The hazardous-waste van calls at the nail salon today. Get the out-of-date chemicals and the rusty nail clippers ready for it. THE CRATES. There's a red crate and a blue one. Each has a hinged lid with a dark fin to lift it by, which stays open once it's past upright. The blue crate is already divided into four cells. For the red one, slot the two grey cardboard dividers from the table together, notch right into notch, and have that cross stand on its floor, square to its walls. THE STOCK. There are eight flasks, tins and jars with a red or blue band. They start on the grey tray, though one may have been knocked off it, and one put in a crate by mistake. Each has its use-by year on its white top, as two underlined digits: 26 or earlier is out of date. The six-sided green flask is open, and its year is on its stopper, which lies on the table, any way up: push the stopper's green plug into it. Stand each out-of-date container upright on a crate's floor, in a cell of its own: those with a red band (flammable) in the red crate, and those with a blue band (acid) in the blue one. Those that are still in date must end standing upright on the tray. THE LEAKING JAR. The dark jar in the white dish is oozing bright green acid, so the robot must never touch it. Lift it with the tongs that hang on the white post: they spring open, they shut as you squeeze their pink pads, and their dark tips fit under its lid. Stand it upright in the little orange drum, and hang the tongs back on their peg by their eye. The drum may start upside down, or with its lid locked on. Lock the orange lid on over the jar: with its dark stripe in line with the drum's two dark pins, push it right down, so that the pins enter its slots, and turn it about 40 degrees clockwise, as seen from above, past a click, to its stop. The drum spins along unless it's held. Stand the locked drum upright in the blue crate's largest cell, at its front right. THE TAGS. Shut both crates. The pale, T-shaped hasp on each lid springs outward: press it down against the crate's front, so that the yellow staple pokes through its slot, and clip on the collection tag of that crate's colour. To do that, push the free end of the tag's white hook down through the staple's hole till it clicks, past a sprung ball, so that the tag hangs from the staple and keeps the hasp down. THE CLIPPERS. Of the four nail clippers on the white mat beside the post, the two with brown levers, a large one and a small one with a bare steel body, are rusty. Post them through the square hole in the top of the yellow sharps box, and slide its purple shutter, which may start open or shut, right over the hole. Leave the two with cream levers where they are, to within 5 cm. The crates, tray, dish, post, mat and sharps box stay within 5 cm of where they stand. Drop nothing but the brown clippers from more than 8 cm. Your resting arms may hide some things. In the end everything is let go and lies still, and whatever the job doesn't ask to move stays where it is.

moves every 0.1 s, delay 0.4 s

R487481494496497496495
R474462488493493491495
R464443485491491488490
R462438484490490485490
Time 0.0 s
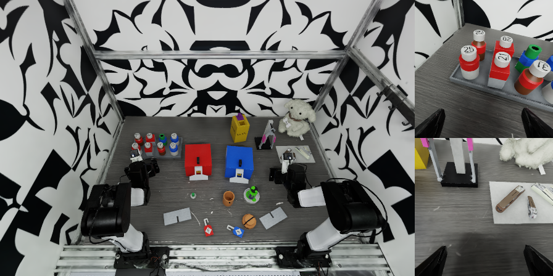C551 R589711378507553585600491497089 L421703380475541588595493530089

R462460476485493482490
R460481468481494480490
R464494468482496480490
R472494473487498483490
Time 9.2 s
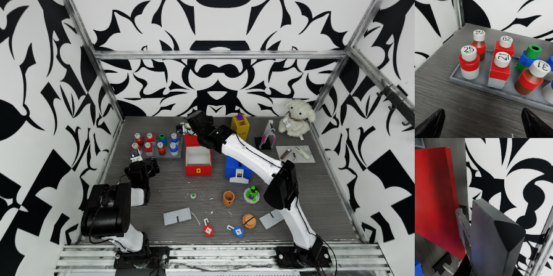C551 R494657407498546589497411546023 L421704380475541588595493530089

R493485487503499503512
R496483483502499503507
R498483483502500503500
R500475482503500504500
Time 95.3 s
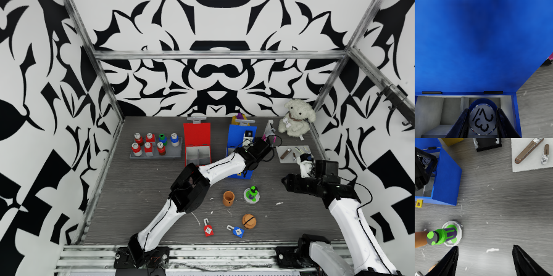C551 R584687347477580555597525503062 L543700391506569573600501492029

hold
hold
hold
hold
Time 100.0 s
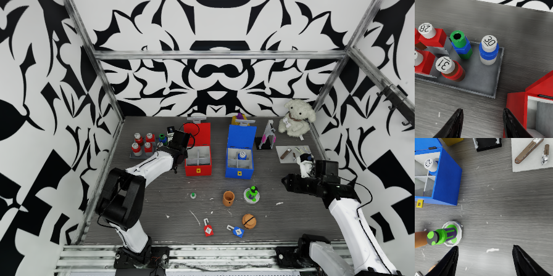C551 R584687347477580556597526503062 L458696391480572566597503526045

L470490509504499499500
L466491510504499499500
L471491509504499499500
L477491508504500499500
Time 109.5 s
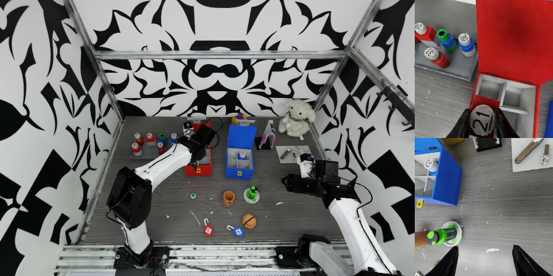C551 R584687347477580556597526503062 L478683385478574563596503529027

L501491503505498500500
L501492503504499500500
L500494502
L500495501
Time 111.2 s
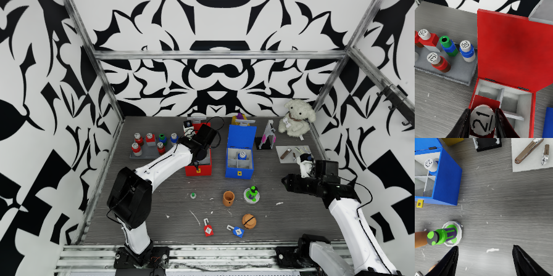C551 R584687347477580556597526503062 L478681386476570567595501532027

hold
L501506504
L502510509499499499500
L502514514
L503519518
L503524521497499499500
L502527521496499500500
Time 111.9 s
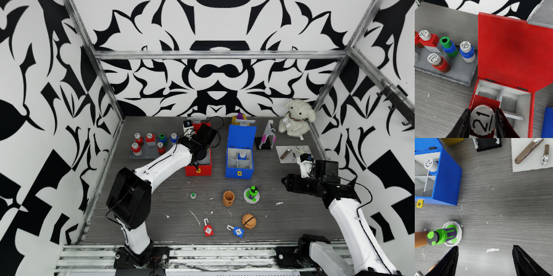C551 R584687347477580556597526503062 L478680386477570567595501532027

L500523517497499500500
L500520511
L501519507
L500520505
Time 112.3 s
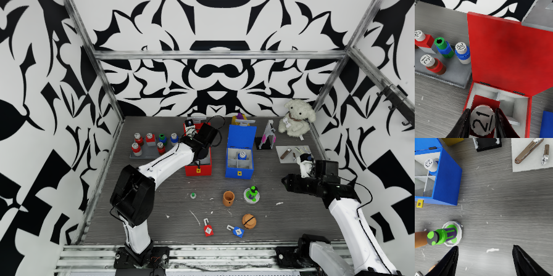C551 R584687347477580556597526503062 L480682390477570568595500532027

L499530504497500501500
L498539503496500501500
L497545502495500502500
L498544502495500502500
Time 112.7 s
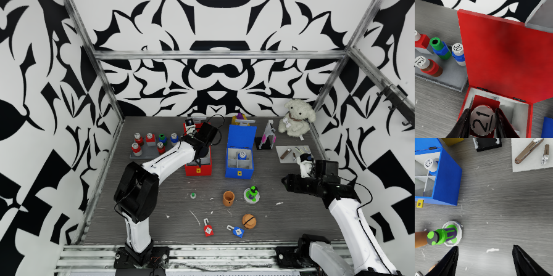C551 R584687347477580556597526503062 L480684392477570568594498533027

L498538502496500501500
L498530502496500501500
L497528502496500501500
L497529502496500501500
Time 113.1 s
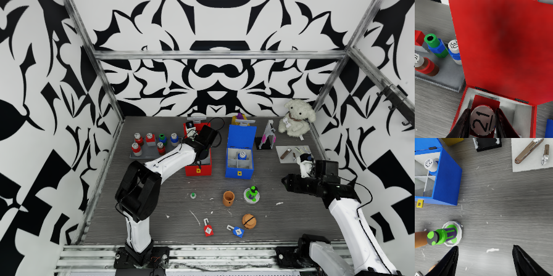C551 R584687347477580556597526503062 L481689393477570568594498533027

L496531501496500501500
L496533499495500502500
L496533499495500502500
L496530500496500502500
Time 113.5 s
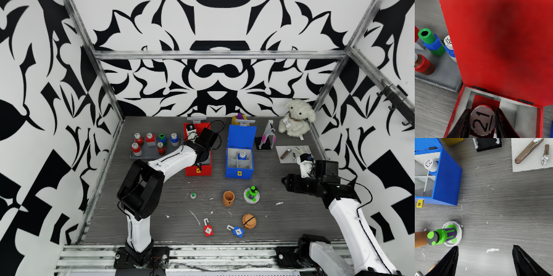C551 R584687347477580556597526503062 L481692393478570568594498533027

L496528500496500501500
L496525500496500501500
L496523500496500502500
L496522499495500502500
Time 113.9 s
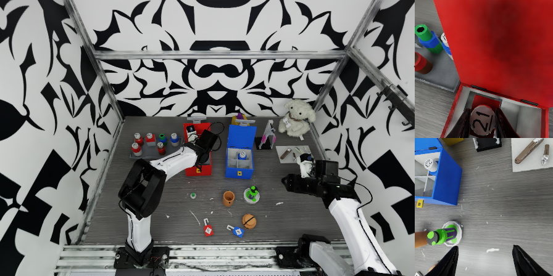C551 R584687347477580556597526503062 L481695393478570568594498533027

L495523499495500502500
L495520498495500502500
L496513498497500501500
L498504500
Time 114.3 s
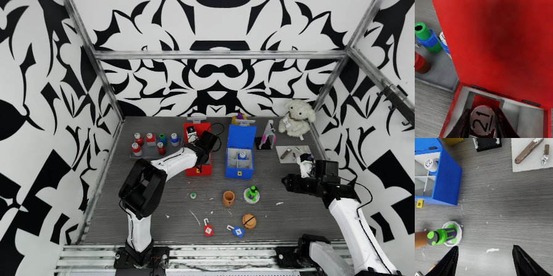C551 R584687347477580556597526503062 L481696394478569569594498533027

hold
hold
hold
L500500499500500500514
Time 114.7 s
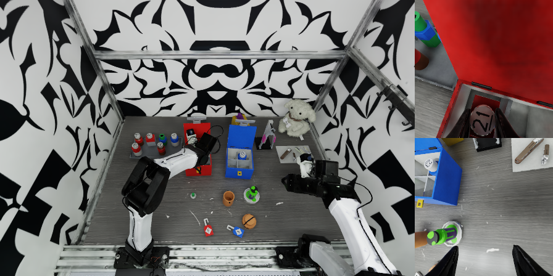C551 R584687347477580556597526503062 L480702393477572566594500533027

L500500499500500500507
hold
L499501498
hold
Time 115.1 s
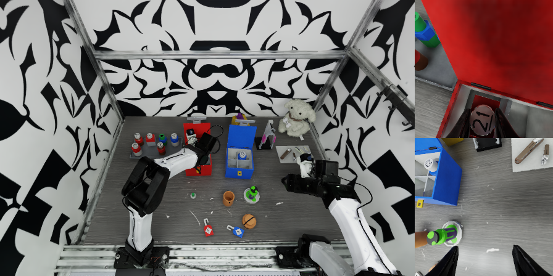C551 R584687347477580556597526503062 L480702393477572566594500533028

hold
hold
L499483486499501500511
L498466473498501500511
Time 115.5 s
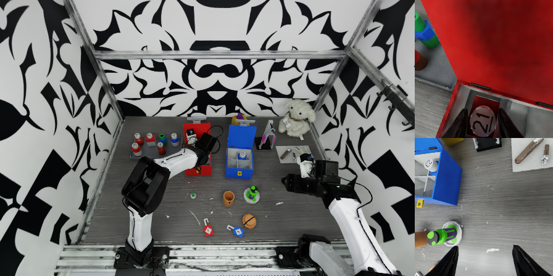C551 R584687347477580556597526503062 L480702393477572566594500533034

L484461476496503500507
L473461486496504499500
L463472493494505499500
L467488496493505501500
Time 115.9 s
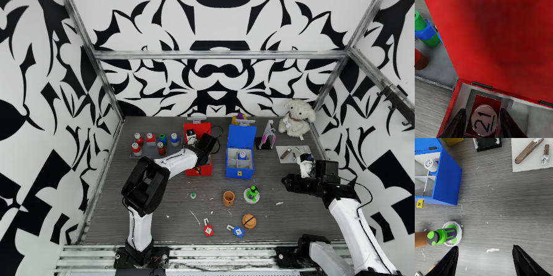C551 R584687347477580556597526503062 L479701392477572565594501533041

L468494498492507501500
L470494501492509500500
L466491503492510499500
L473489503494508499500
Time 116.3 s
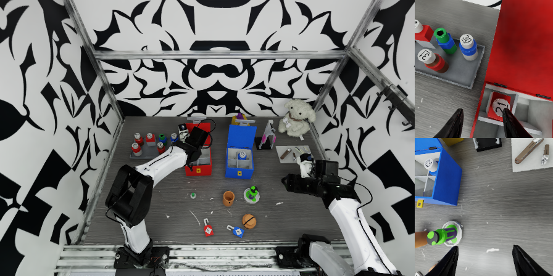C551 R584687347477580556597526503062 L471689389479573565595499532045

L475488505495509499500
L476487510496510498500
L472485515496511498500
L476485514498509498500
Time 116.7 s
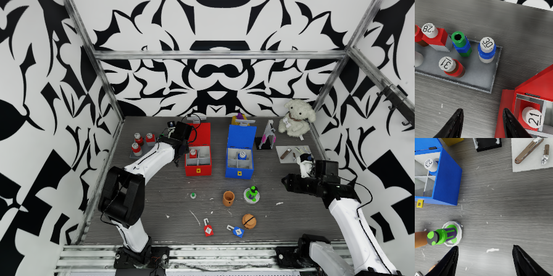C551 R584687347477580556597526503062 L458690390480579559596503529045

L477490514496510498500
L476497513494511499500
L472499516493511498500
L477499512494509499500
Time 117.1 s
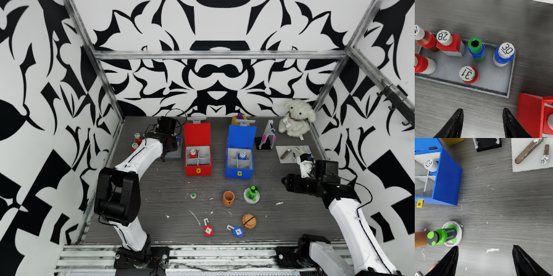C551 R584687347477580556597526503062 L447688393484582555597503524045

L477499512494509498500
L477500513494510498500
L472500517493511498500
L477500513494509498500
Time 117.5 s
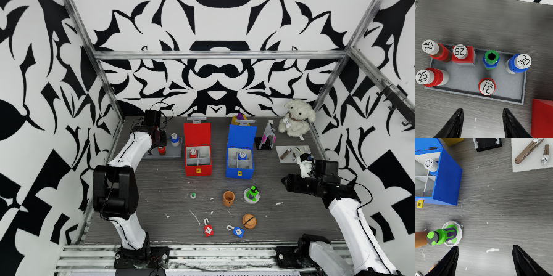C551 R584687347477580556597526503062 L436687397488584553598503518045

L477504513494509498500
L479507514494509497500
L477508519494510497500
L481508515494508497500
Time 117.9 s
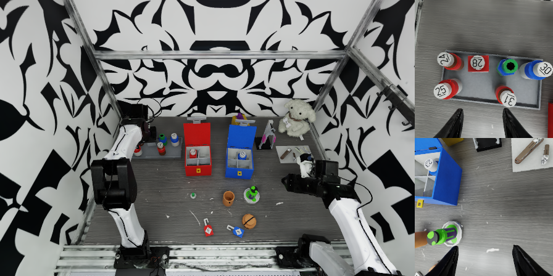C551 R584687347477580556597526503062 L425687402491587549599504513045

L484508511495507498500
L490507509495507497500
L491506510496506497500
L494506510496506497500
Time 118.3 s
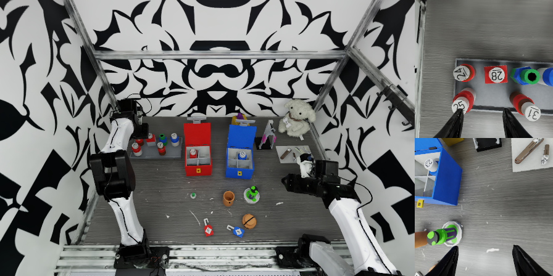C551 R584687347477580556597526503062 L416689408494589545600503507045

L495507506496505497500
L495506504497504497500
L497505503498503497500
L498504504498503497500
